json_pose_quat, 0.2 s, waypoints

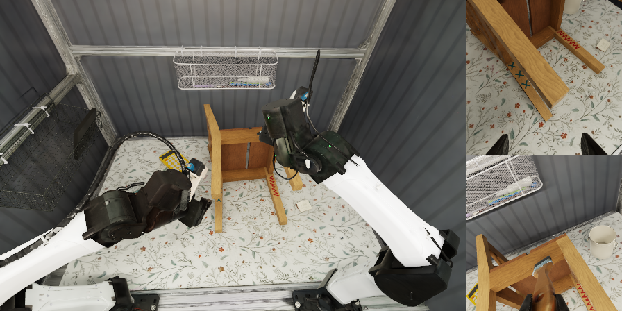R 345 -149 430, 93 -10 -36, -22 -93 -29, 18. L 204 71 291, 63 -43 -64, -56 -83 0, 58. Camera -121 -5 805, 68 -3 -73, -2 -100 2
{"right": {"position": [0.345, -0.149, 0.430], "rotation": [0.059, -0.806, 0.177, -0.561], "gripper": 0.018}, "left": {"position": [0.204, 0.071, 0.291], "rotation": [0.123, 0.867, -0.267, 0.403], "gripper": 0.058}}

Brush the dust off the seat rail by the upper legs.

{"right": {"position": [0.357, -0.167, 0.442], "rotation": [0.037, -0.793, 0.198, -0.574], "gripper": 0.000}, "left": {"rotation": [0.123, 0.866, -0.267, 0.404]}}
